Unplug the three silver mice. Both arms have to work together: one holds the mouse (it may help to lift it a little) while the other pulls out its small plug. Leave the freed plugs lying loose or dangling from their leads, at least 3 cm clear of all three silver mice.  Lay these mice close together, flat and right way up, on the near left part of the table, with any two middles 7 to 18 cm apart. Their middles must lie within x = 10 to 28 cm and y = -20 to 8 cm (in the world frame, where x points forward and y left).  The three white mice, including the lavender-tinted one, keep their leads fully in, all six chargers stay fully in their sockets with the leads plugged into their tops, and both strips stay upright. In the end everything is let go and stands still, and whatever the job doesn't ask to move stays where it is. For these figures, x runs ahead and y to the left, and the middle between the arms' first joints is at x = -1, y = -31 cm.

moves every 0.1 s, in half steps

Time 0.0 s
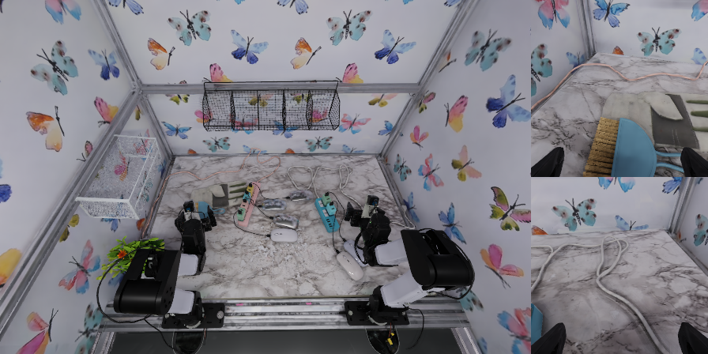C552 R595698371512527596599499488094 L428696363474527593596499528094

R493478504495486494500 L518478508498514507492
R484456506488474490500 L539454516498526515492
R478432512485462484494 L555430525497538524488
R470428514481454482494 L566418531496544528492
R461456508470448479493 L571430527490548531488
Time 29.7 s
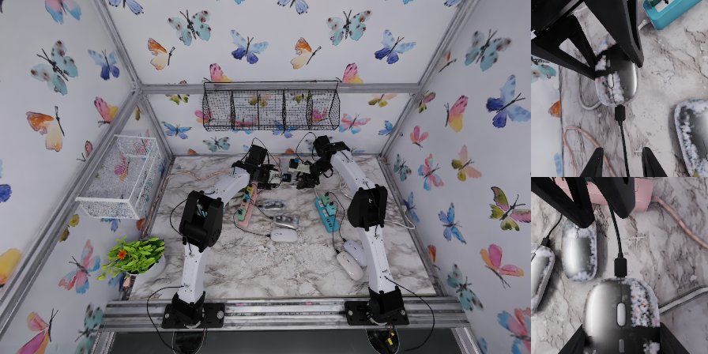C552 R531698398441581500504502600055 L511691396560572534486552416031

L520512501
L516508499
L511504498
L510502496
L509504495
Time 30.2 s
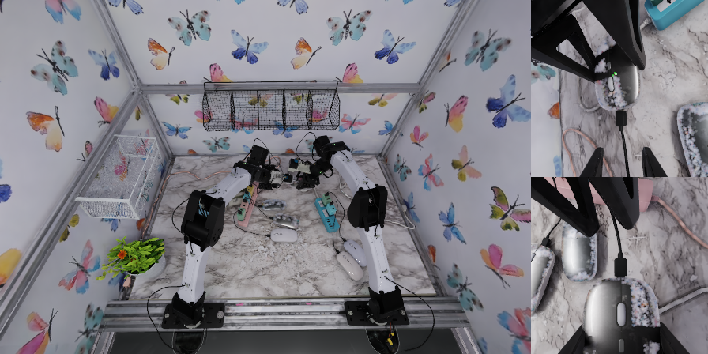C552 R531698398441581500504502600055 L512692396561572534486552416031

L509504495
L509504495
L506504497
L501504499
L499504501
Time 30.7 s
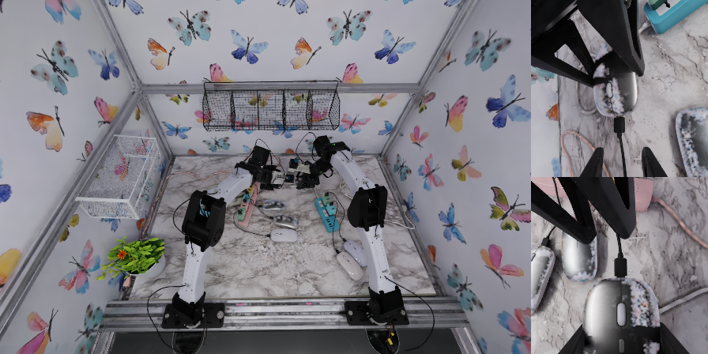C552 R531698398441581500504502600055 L514692396560572534486551415031

hold
hold
hold
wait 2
L507504505499502499500
L514510509
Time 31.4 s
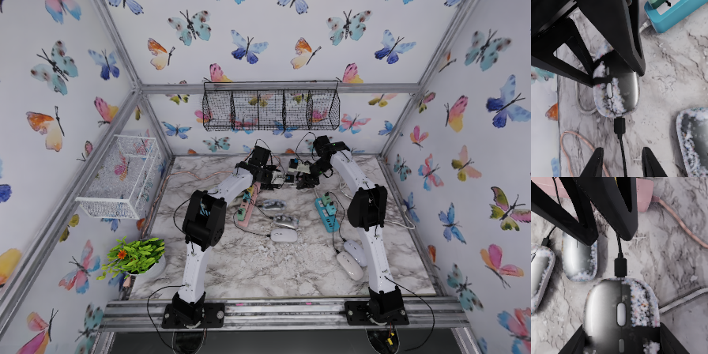C552 R531698398441581500504502600055 L514693397560572534487551415030

L518516511
L520516507
L518512502496502498500
L518506502
L517506501
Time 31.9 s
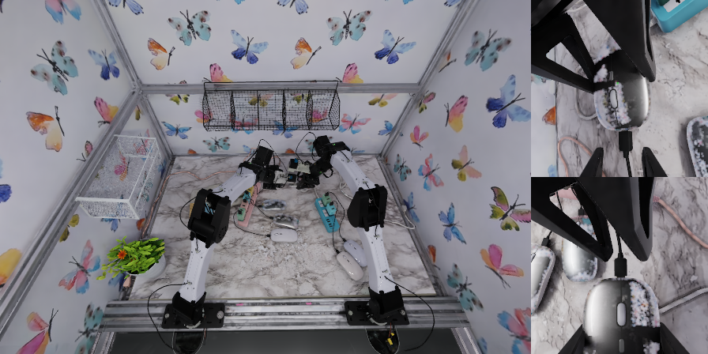C552 R531698398441581500504502600055 L517696399561572534487551415030

L513508499
L513510496
L511512498
L510506499
L509502498
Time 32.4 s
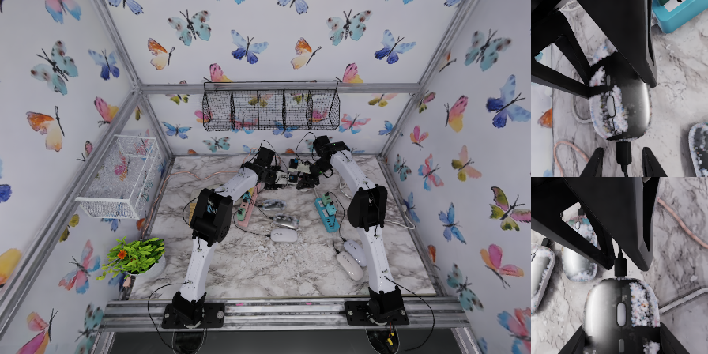C552 R531698398441581500504502600055 L518698400561572533486550414030

L506498497
L504498496
L504498496
L504498496
L504498496
L503498497
hold
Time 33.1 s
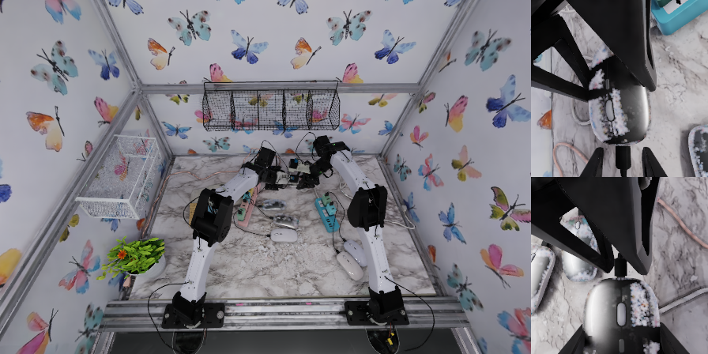C552 R531698398441581500504502600055 L519698399561572532486550414030

hold
hold
L500498500501500499470
L500498500500500500470
L501498499500500500489
L500498500500500500492
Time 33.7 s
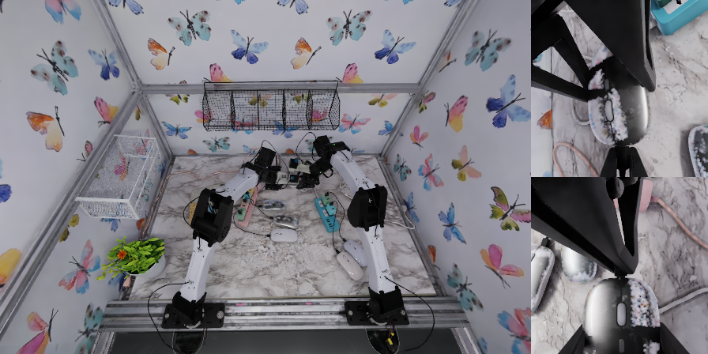C552 R531698398441581500504502600055 L519698399561572532486550414009

L500498500501500499492
L501498499501500499492
R507498502 L486494499
R514498501 L470488500
R521496500 L458482498
R524496497 L449476495
R530496497 L439474496
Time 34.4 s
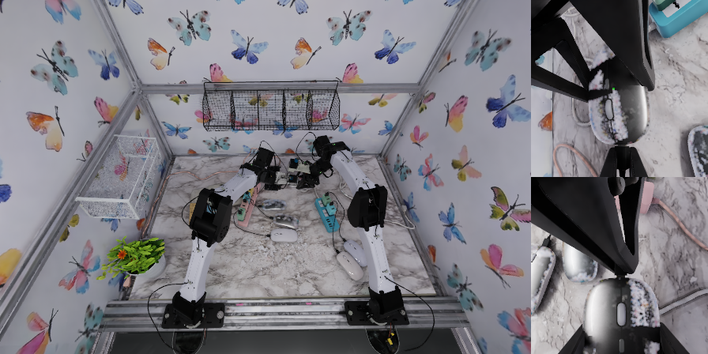C552 R531698398440580500503502600055 L518697399563571532487550415009

R536498497 L434472498
R543498499 L431472501500498506492
R545500502500504494490 L435474503501498507492
R551500502502504493490 L432474505501496507492
R555500504502504490490 L430472507502496509492
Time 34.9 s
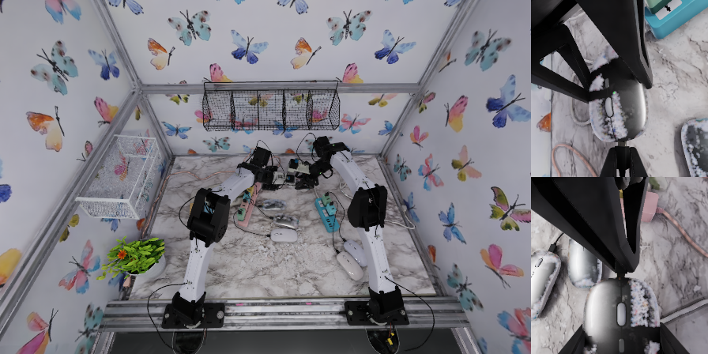C552 R529697397437578498500503600055 L516697398565570529485549414009

R559500506501506489490 L426470508502494509492
R562500506501506489490 L425470509504494507492
R547496501500504492490 L445470502503496506492
R527494494500500494490 L469476490
R517492492 L481478488
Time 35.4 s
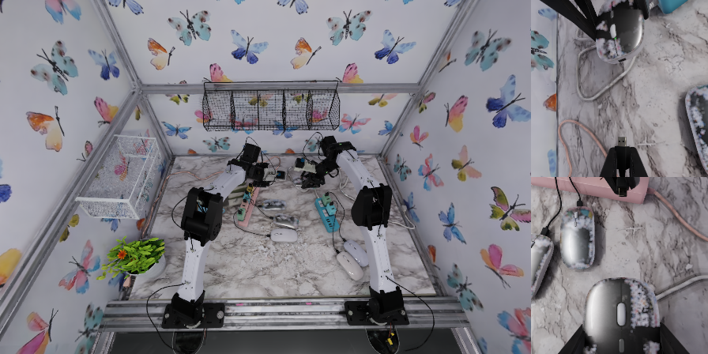C552 R537698399439579500503502600055 L506695401562571532488549414009

R516492491 L486478488
R513492491 L486478488
R513492494 L488476490
R512492492 L488476490
R510492493 L490478492
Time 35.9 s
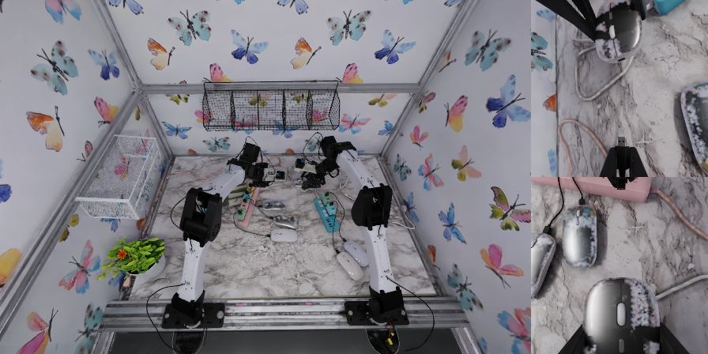C552 R537698398440580500503502600055 L506693400562572532487550414009

R509494495 L495486494
R506496497 L496498496
R504502499 L497508497
R504506499 L497508500
R503504500 L499504501
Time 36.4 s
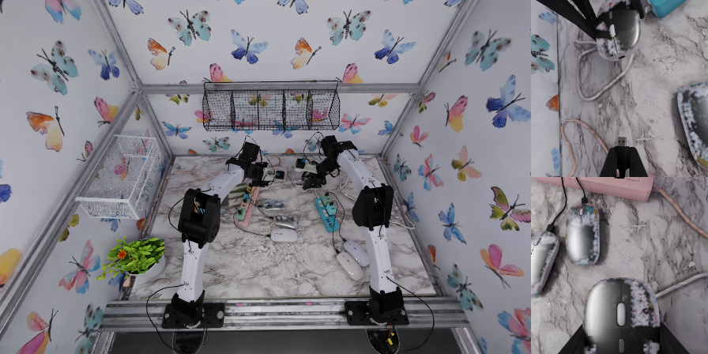C552 R538697397441581499502503600055 L505692399562572532486550414009

hold
hold
hold
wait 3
R500488473500502497490
R500476446500502494490
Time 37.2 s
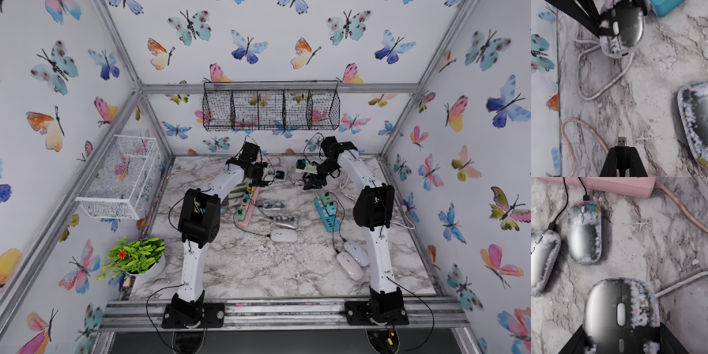C552 R539698394442581498503505600055 L505692399562572532486550414009

R500466429502502493490
R495458435509502492490 L512518508
R489468434509502492490 L522534512
R488484427505502490490 L530548521
R491498451503502492490 L527550521
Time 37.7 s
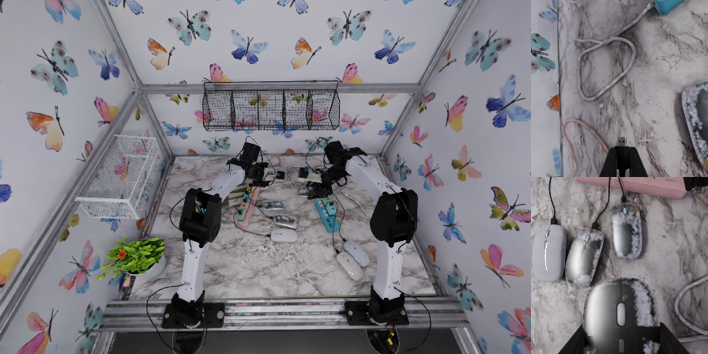C552 R540689377446584499503503600055 L506694400561572532486550415009

R484510453502502493490 L533558521
R478520447502504493490 L537556523
R472526428500504494490 L541558530
R461526427503502494490 L544562530
R455524438504504496490 L543564529
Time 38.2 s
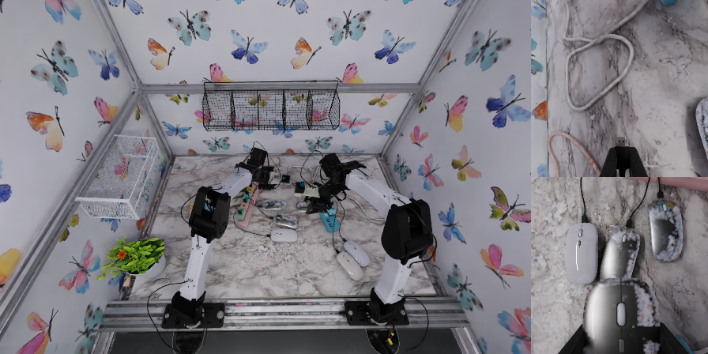C552 R536691362450587497502505600055 L512704403561573531485550415009

R452530447506504495490 L541562527
R450536448504506496490 L537554526
R449538447504508496490 L533548524
R449534447504508496490 L530548521
R446530449504508496490 L523538517500498497522
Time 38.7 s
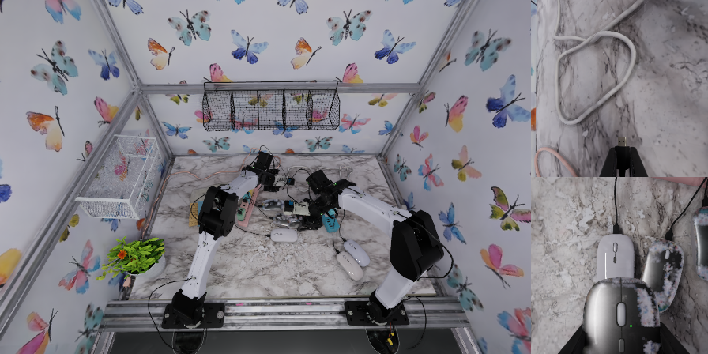C552 R527697347454589497502504600055 L517711406561572532485550415011

R443530449506508497490 L516530512500498497522
R443532449504508496490 L511522506499498499517
R459524470504510499490 L510518508
R452520476504510499490 L508520506
R440520476504510499490 L510520505
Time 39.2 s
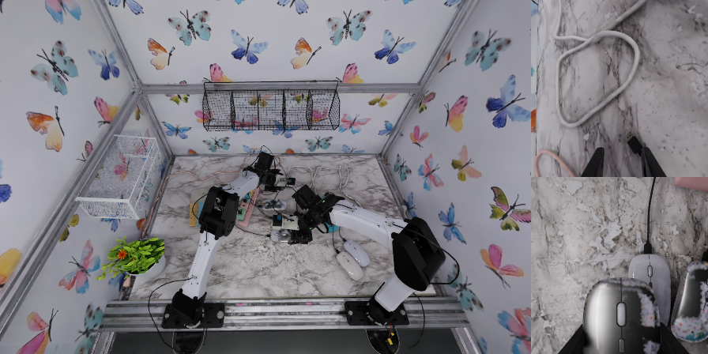C552 R518700336456590498502503600055 L518712408561572533486551415029

R429524467504508499490 L507522502
R443524470501506499490 L506518500
R441528483500508497490 L499486499
R434532493502510496490 L493452498
R413534493502510496490 L487430495
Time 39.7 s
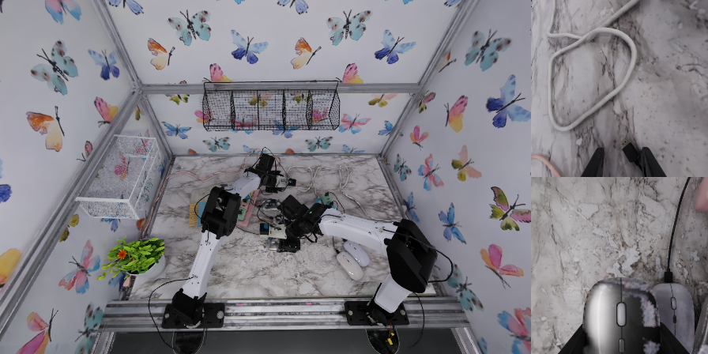C552 R507702329458591499503503600055 L519714407561573532486549414029

R424522496503506500490 L486434494
R420516505504508502490 L479412489
R418514507503508500490 L475386488506500500500
R402518505503508500490 L472362487507500499500
R425522498 L478374490510502499500
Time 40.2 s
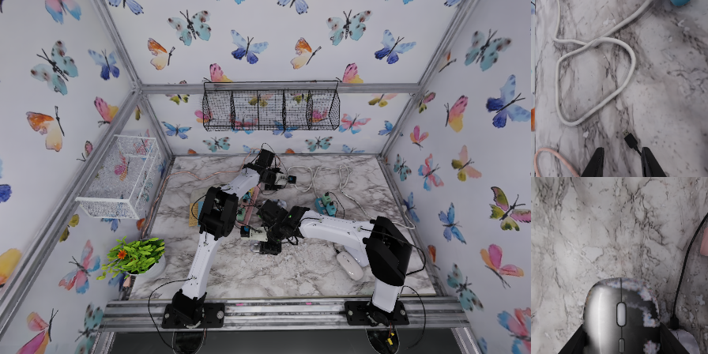C552 R491702327457590500503501600055 L518706405560574530486548413029

R430526491500506497490 L461388484508502500500
R425526495500506497490 L443408470
R407526498502506496490 L428418460
R428528495500504497490 L441434465
R433532488500504494490 L441440459
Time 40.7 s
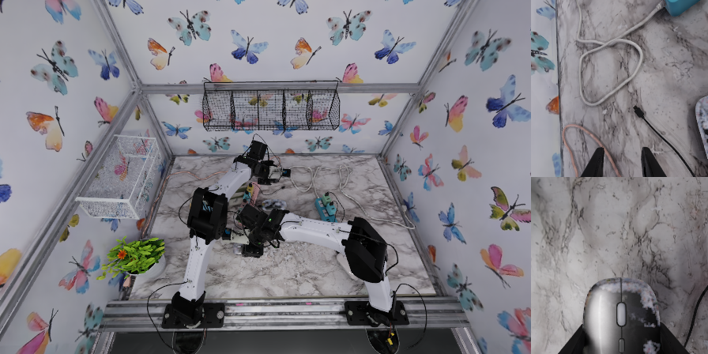C552 R477703325456590500503501600055 L510693403559573533487550414029

R431532490499506493490 L439448450503504500500
R411532492500506494490 L428452439
R434532493500506494490 L443448458504504499500
R438538486499504493490 L442440460507506499500
R437540487498504491490 L437444452507506499500
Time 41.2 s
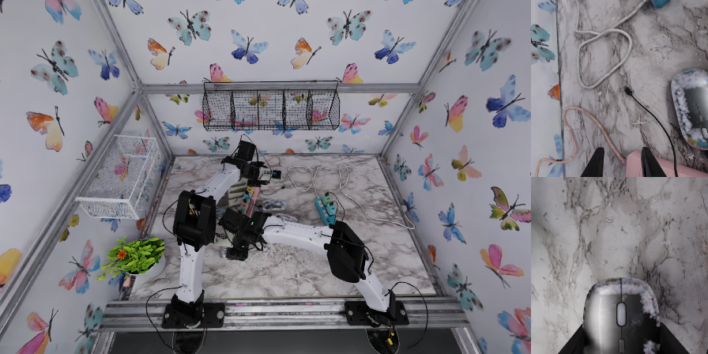C552 R463703324457590501504501600055 L499689396558574534486549414029

R418540491499504493490 L428452439503506500500
R427552488499504493490 L421448437503506500500
R441562483499504490490 L421444437504506499500
R454568482498504489490 L424450434503508500500
R468568491499504490490 L432456435500508500500
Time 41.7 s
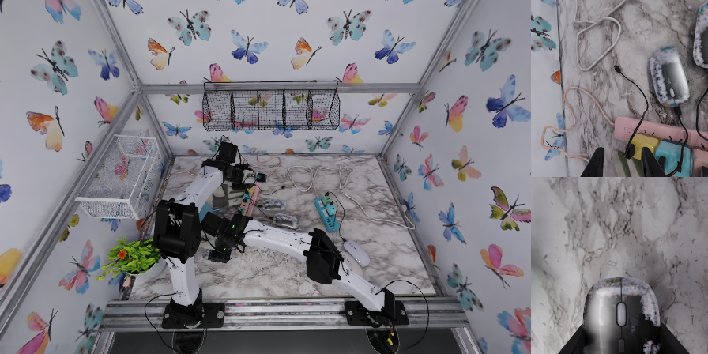C552 R449706322457590501504501600055 L484682389556575535487550415029

R482566495500506492490 L443462441500508500500
R493562495500504492490 L455470441500508500500
R490554498500504494490 L463476444499508499500
R489556497 L468476450499508499500
R487556498 L474476456499508499500
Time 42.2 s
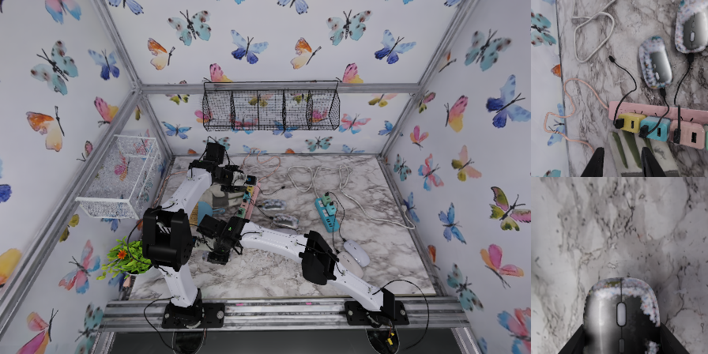C552 R449710322459591500505502600055 L476679384556575535485551415029

R486550497 L479478459499506499500
R485550498 L486482464499506499500
R485552498 L492484467499506496500
R485556498 L493484469499504496500
R485560498 L493484471
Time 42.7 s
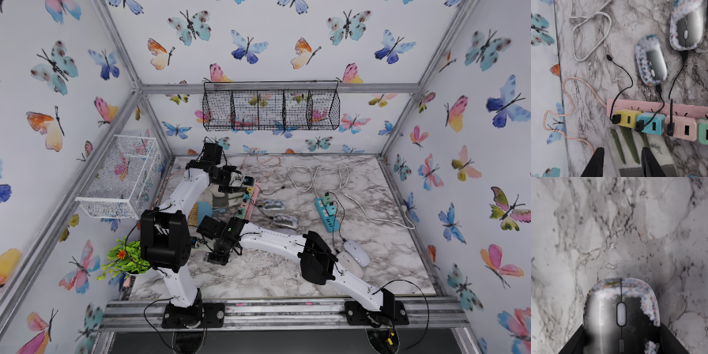C552 R448712322459591500505502600055 L475679382556576534484550415029

R487560498501502499514 L493482471
R489558497501502499511 L494480473
R489554497501502499508 L495482477
R490552495 L498490486
R492546497 L500502492
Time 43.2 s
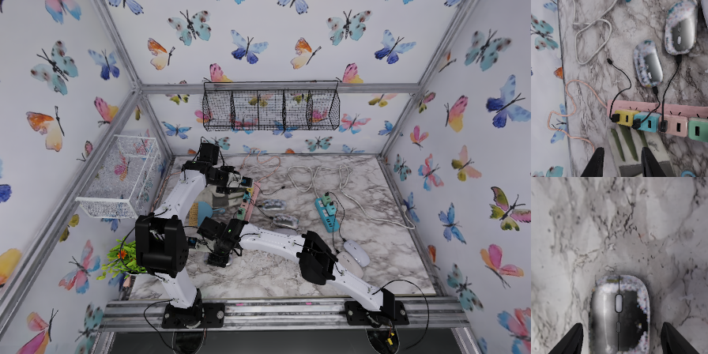C552 R448713322458591501505502600065 L474675379558574534484551416029

R492546497 L500508497
R495544494 L500508500
R499540496
R501524499
R501504501
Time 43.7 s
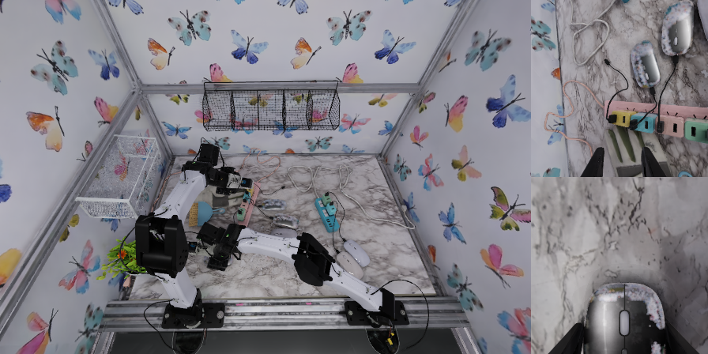C552 R447720321460592501506501600065 L474676379558574533484551415029

R498492504
R500492503
R501492501
R500492500
R500492500
R500494500
R500494500
R500494500
R500494500
R500494500
R500494500
R500494500
R500494500
R500494500
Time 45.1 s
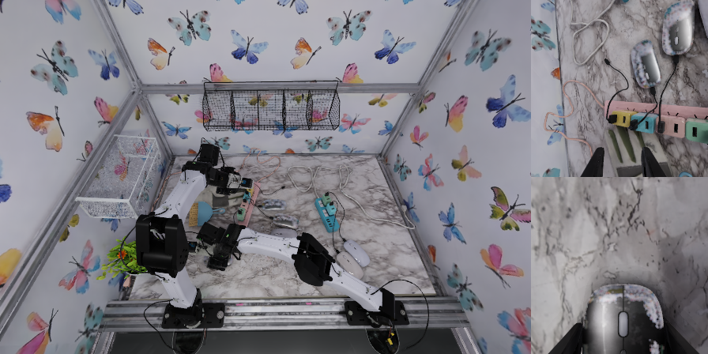C552 R447720321460592501506501600065 L474676379558574534484551415029

R500494500
R500494500
R500494500
R499494499
R499494499
R499494499
R499494501
R499478501
R499460501
R518432499
R538418498
R568430500
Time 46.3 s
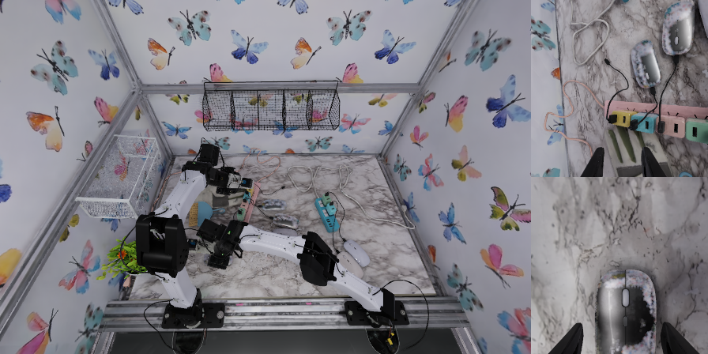C552 R450712320461592501506502600065 L474676379558574534484551415029

R580444511501502501500
R585464522501504504500
R551484524503504506500
R544494525502504509500
R547498525502502509500
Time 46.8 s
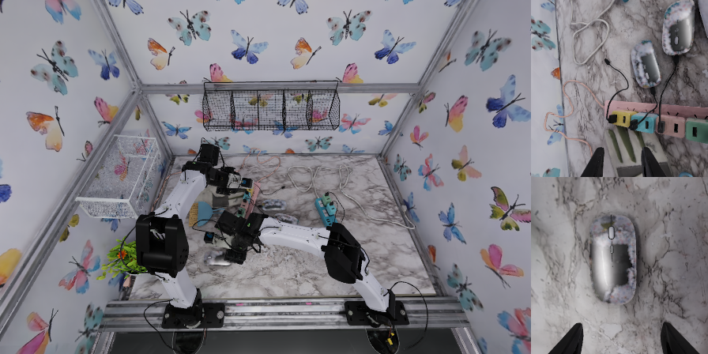C552 R466705322462593502510501600065 L474676379558575534484551415029

R568502524501502507500
R545490526501502510500
R543486529504502513500
R547488525504502513500
R567496523501502510500
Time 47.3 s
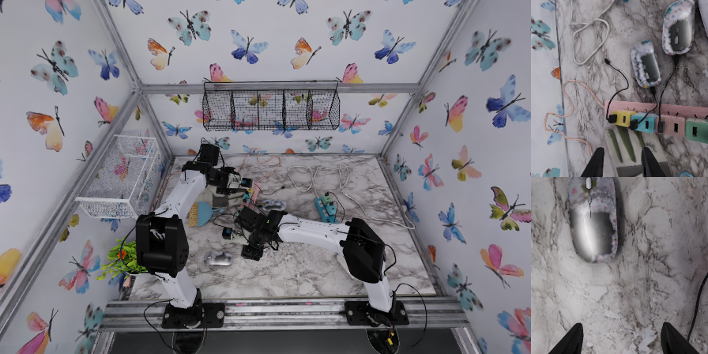C552 R481705326462592504514501599065 L474676379558575534484551415029

R547494522502502509500
R542494535501502510500
R543498542501500510500
R559506547501500507500
R543504539501500507500
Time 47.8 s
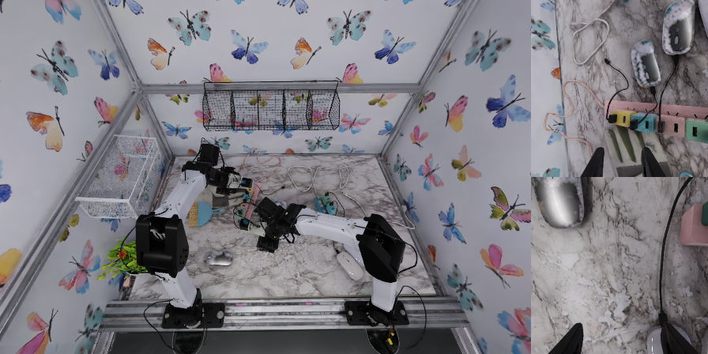C552 R494704335461592506519501598065 L474676379558575534484551415030

R535502544501500507500
R532502550501498507500
R540508558501498507500
R533508548500498506500
R535512547500498506500
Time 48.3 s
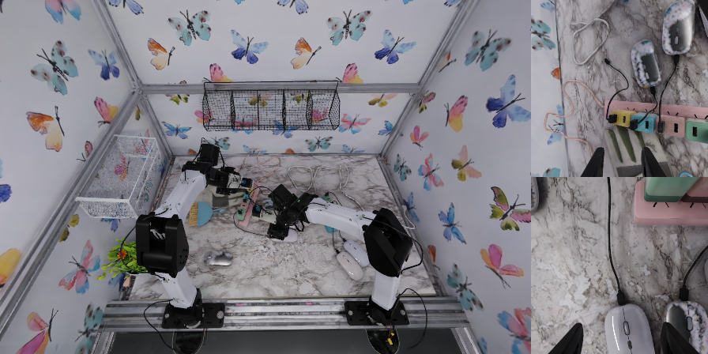C552 R502704346459591510523500597065 L474676379558575534484551415030

R535512547500496506500
R537514550498498504500
R533516545
R525518539
R517518531496496504500
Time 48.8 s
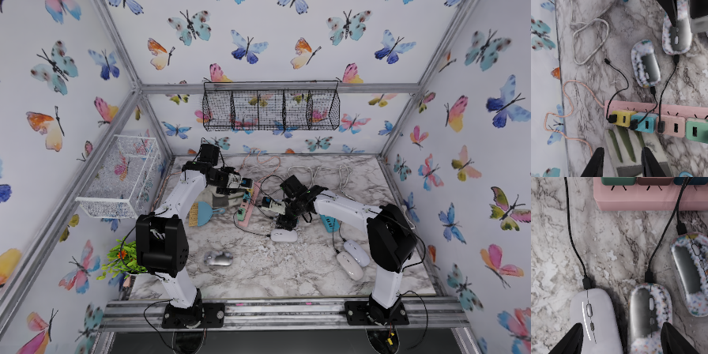C552 R510703355458590512525499597065 L474676379558575534484551415030

R513520526496496504500
R514524525494496503500
R510524520496496501500
R505522517496496501500
R505522514493496501500
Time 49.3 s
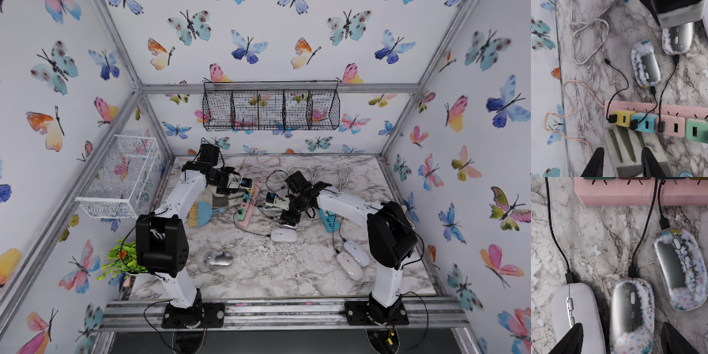C552 R513703360457589513526499597065 L474676379558575534484551415030

R505522514493496501500
R508522515493498501500
R509524510493498501500
R504524504493498501500
R499522501493496501500
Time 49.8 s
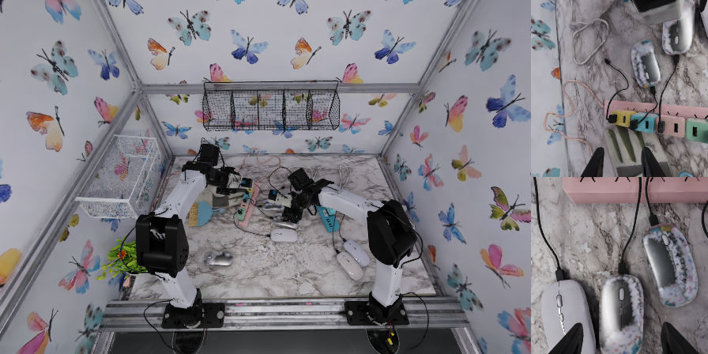C552 R515703363456589513526499596065 L474676379558575534484551415030

R497524500493496501500
R496524498493496501500
R497522500494496500500
R497522500494498500500
R497520500
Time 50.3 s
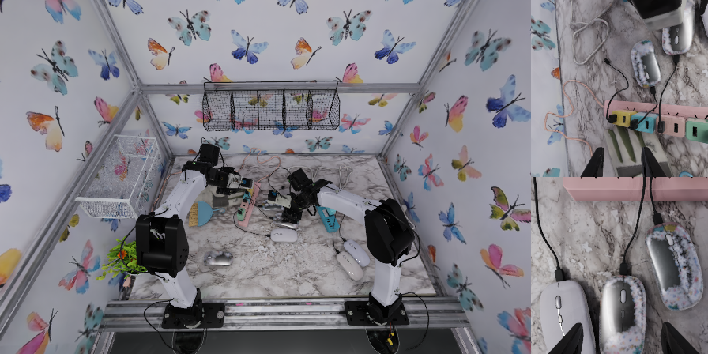C552 R515705363457589511525501597065 L474676379558575534484551415030

R499510501
hold
hold
hold
hold
